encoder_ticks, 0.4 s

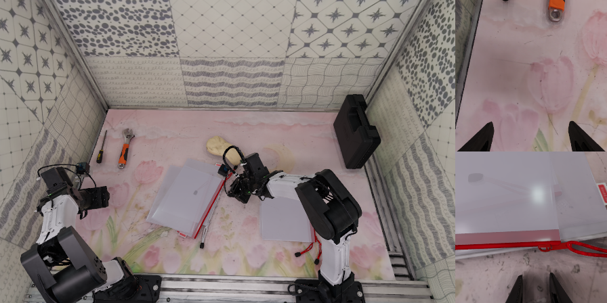R joints 35 113 60 -3 -19 -25, 337 -8 14, 25 56 -79, 91 -42 -2, 24. L joints 37 75 44 -32 12 24, 259 451 91, 48 7 -87, 17 -99 1, 74. Camera -122 -17 946, 56 3 -83, 3 -100 -1
2446,3329,2731,2010,1833,1760,24,2466,2899,2545,1680,2188,2317,74

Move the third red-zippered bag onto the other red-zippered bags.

2446,3327,2734,2014,1838,1762,24,2466,2899,2545,1680,2188,2317,74
